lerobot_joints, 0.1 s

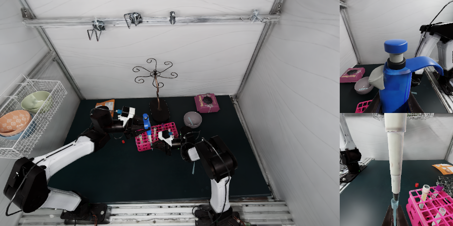R joints 25 112 43 60 -70 -8, 289 6 132, -10 99 -6, 99 10 0, 7. L joints -24 82 54 25 61 6, 293 18 304, 9 -100 -2, -99 -9 -5, 32. Camera -112 -110 876, 64 5 -77, 6 -100 -1
{"right_j1.pos": 24.8, "right_j2.pos": 111.8, "right_j3.pos": 43.4, "right_j4.pos": 59.8, "right_j5.pos": -70.2, "right_j6.pos": -8.0, "right_grip.pos": 7, "left_j1.pos": -23.8, "left_j2.pos": 82.4, "left_j3.pos": 53.7, "left_j4.pos": 25.5, "left_j5.pos": 60.5, "left_j6.pos": 6.0, "left_grip.pos": 35}

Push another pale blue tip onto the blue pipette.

{"right_j1.pos": 24.9, "right_j2.pos": 110.4, "right_j3.pos": 43.5, "right_j4.pos": 58.5, "right_j5.pos": -69.4, "right_j6.pos": -7.9, "right_grip.pos": 0, "left_j1.pos": -23.8, "left_j2.pos": 82.4, "left_j3.pos": 53.7, "left_j4.pos": 25.5, "left_j5.pos": 60.5, "left_j6.pos": 6.0, "left_grip.pos": 0}
